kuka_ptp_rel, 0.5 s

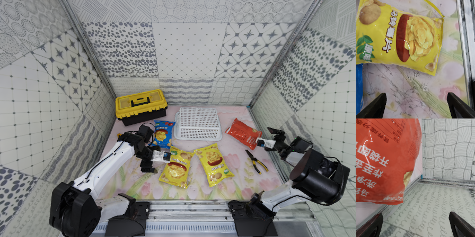R joints -45 97 43 22 -46 -110, 378 -499 111, 91 11 -39, 40 -4 92, 91. L joints -20 75 57 -67 22 78, 196 169 131, -6 -39 -92, -99 15 1, 86. Camera -41 61 799, 63 0 -78, 0 -100 0

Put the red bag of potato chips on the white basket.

R: PTP_REL {A1 -0.56, A2 3.62, A3 -1.91, A4 7.09, A5 -1.08, A6 -0.52}
R: GRIP(90.8)
L: GRIP(85.9)
